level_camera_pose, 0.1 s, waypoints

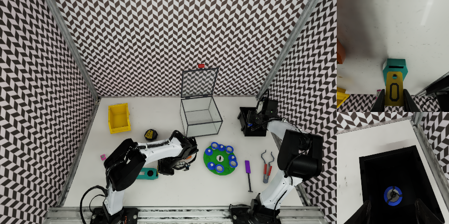R 481 777 593, 16 72 68, 97 0 -23, 59. L -49 812 310, -43 90 2, 0 2 -100, 25. Camera 886, -1 77 63, 100 1 0
R620694398516572568597500477059 L488703328457590502500502400025

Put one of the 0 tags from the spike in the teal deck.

R620694398516572567597500477060 L487703327456590501500502400021
